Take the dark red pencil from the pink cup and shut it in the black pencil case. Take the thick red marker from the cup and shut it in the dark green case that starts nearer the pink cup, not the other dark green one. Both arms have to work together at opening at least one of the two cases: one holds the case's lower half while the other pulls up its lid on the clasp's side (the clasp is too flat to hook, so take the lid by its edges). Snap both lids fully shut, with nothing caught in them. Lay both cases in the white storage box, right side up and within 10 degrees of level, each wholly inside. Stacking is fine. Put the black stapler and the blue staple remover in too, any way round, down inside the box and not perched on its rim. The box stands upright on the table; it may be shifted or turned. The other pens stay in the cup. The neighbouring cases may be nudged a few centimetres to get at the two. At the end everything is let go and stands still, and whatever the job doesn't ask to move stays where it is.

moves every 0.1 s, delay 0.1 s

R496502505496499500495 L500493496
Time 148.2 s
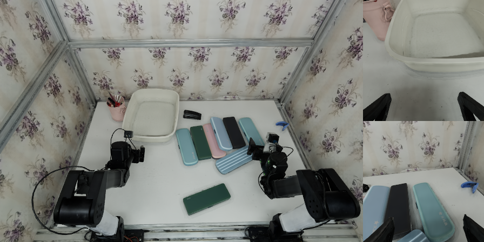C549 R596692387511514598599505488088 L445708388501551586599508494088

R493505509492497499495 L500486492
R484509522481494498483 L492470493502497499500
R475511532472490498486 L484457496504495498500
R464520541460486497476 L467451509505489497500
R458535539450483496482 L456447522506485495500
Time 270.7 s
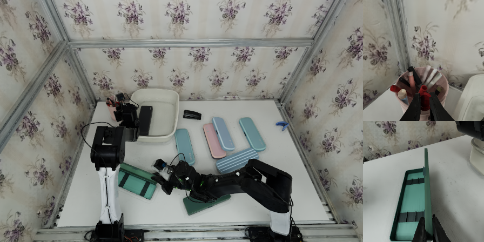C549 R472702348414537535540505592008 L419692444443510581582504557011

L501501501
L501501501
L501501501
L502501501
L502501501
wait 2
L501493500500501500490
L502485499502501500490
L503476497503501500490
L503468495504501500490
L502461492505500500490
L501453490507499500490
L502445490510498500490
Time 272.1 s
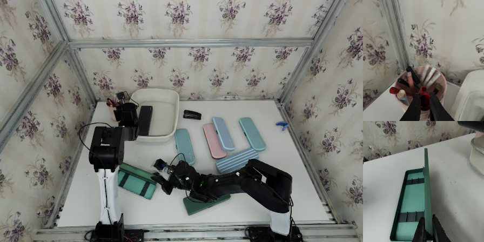C549 R472702348414537535540505592008 L420691443445515582583508555010

L503438490512497500490
L504433489513497500490
L504432487513497500490
L502432486513497500490
L501433485513496500490
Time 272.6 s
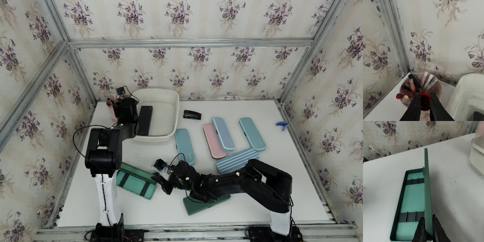C549 R472702348414537535540505592008 L423681441446516583584509553011

L501432487511496500490
L501429489510496500490
L500427493509495499490
L498423495510495499490
L497434494511495499490
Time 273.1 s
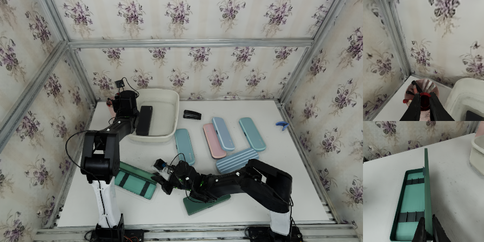C549 R472702348414537535540505592008 L425670439447519583585511552011

L496447493512495499490
L496458493512495499490
L496460494513495499490
L496457495515495499490
L496455496516495499490
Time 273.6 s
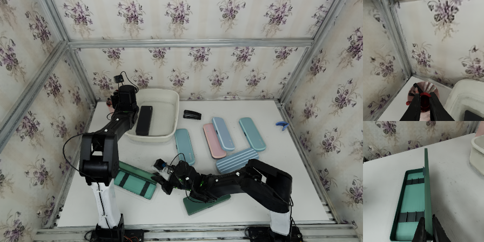C549 R472702348414537535540505592008 L425666439447522582585512552011

L497455496515496499490
L497459497514497499490
L498469498511498500490
L499485500507499500490
L500499502
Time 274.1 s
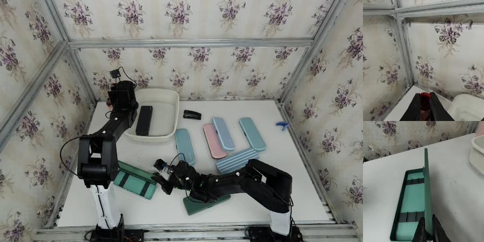C549 R472702348414537535540505592008 L424654437443512581582505557011

L501506503
L501508503
L501509502
L501509502
L501509502
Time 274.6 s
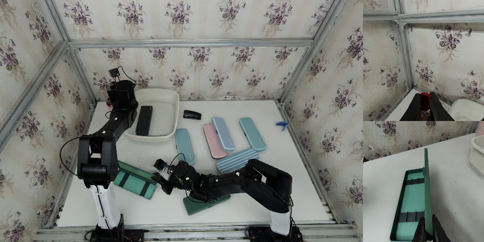C549 R472702348414537535540505592008 L424652437443509581582503557011

L501509502
L501509502
L501509502
L501509502
L501508502
L500506501
L500504500
L500502500
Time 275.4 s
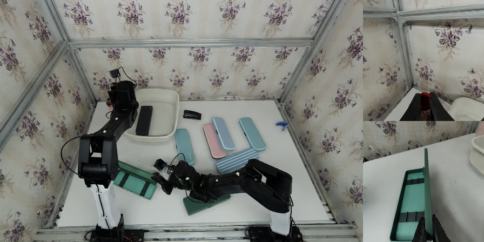C549 R472702348414537535540505592008 L424654438443510581582504557011

hold
L499496494498500498490
L498490489496500496490
L495471474493499490490
L492447460491498485490
L489428442492496479490
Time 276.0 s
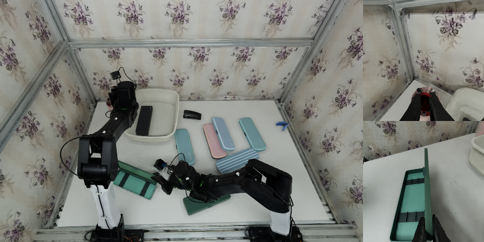C549 R472702348414537535540505592008 L424658436444521580582507556011

L487426429492495476490
L483462414488495474490
L483499408482495472490
L486528405479496471490
L489536404480497471490
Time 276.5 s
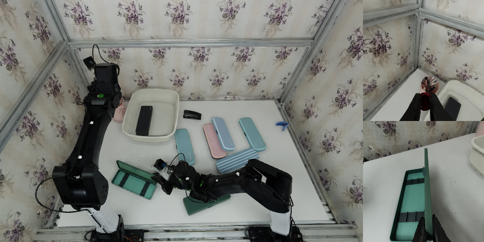C549 R472702348414537535540505592008 L420634411450542576580488559011

L492536403481497471490
L494528403484497471490
L496522404486498471490
L498524404486498470490
L503527410485499470490
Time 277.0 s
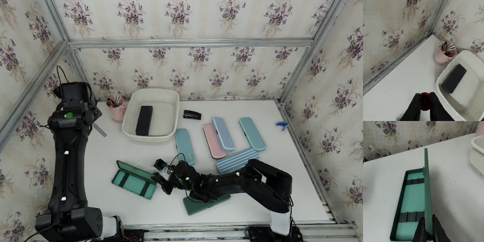C549 R472702348414537535540505592008 L412644376465571561569476568011

L509531416484501470490
L518537433482503471490
L526542446481505471490
L535548467480505471490
L538552480479504472490
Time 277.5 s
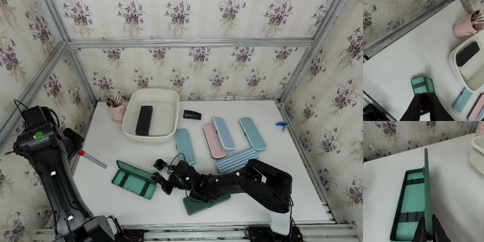C549 R472702348414537535540505592008 L411656349489589544555469577011

L538555491478502473490
L537555496477500474490
L537552498478498475490
L535551499478497475490
L534547500481496480490
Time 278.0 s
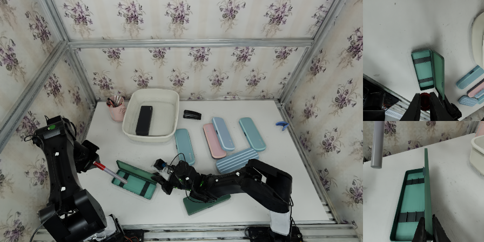C549 R472702348414537535540505592008 L424679348522596514549476584011

L533544502485496484490
L531539503491496491490
L529536505496495496490
L524530506499495500490
L520526507501495502490
